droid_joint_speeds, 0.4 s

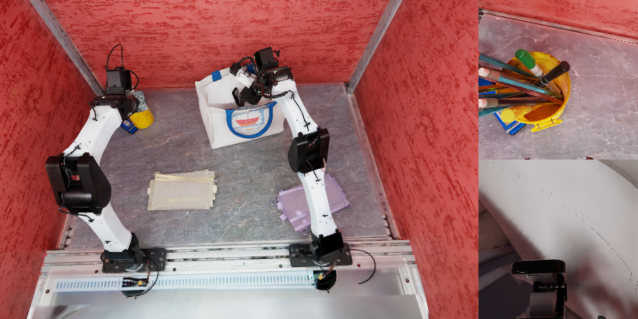R joints 16 144 148 -59 -18 -37, 569 -79 174, 44 45 -78, 83 -54 15, 47. L joints -2 107 92 -32 -11 -11, 514 322 204, 67 17 -73, 24 -97 -1, 34. Camera -115 -40 934, 47 -1 -88, -3 -100 -1

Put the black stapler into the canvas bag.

[0.01, 0.03, 0.00, 0.00, 0.03, -0.01, 0.50, 0.00, 0.00, 0.00, 0.00, 0.00, 0.00, 0.65]
